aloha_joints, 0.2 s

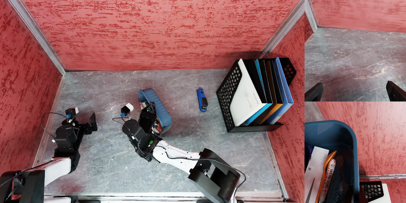R joints 54 115 71 23 70 -59, 405 -14 190, 95 -29 -11, 6 -19 98, 5. L joints 3 88 21 48 2 -5, 389 313 107, 94 0 -34, 3 -100 8, 90. Camera 51 -7 871, 48 -1 -88, 0 -100 1
[0.051, 1.541, 0.358, 0.836, 0.034, -0.092, 1.00, 0.941, 2.012, 1.234, 0.398, 1.213, -1.036, 0.05]

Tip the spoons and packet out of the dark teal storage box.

[0.051, 1.541, 0.358, 0.836, 0.034, -0.092, 1.00, 0.897, 2.088, 1.128, 0.838, 1.272, -1.514, 0.00]
